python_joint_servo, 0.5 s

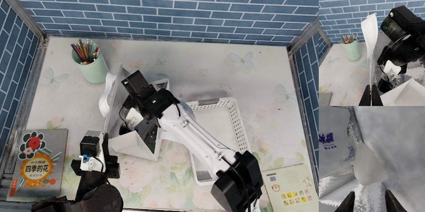R joints 45 132 118 -48 -3 -111, 397 93 111, 30 37 -88, 34 82 46, 45. L joints -63 57 50 -32 -58 -31, 240 141 276, 94 1 -34, -1 -100 -6, 3. Camera 147 -1 796, 34 1 -94, 6 -100 1
right.servo_j([0.789, 2.299, 2.052, -0.840, -0.057, -1.945])
right.gripper.move(0.045)
left.servo_j([-1.100, 0.998, 0.867, -0.553, -1.008, -0.543])
left.gripper.move(0.003)

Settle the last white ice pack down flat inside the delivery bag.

right.servo_j([0.786, 2.305, 2.046, -0.850, -0.061, -1.951])
right.gripper.move(0.046)
left.servo_j([-1.100, 0.999, 0.867, -0.551, -1.013, -0.547])
left.gripper.move(0.000)
